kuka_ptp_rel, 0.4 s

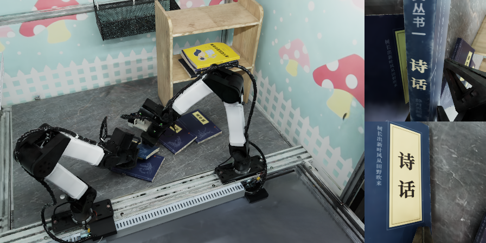R joints 52 102 54 -10 4 4, 260 9 29, 37 36 -86, 73 -69 2, 0. L joints -59 68 16 12 -12 -100, 186 66 57, 57 -52 -64, 47 -43 77, 16. Camera -726 236 1018, 70 -28 -66, -36 -93 1

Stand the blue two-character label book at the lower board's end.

R: PTP_REL {A1 -2.29, A2 -4.14, A3 1.79, A4 -6.57, A5 -1.25, A6 -1.91}
L: PTP_REL {A1 -0.18, A2 -1.15, A3 0.85, A4 -1.70, A5 -0.22, A6 -0.24}
L: GRIP(0.0)
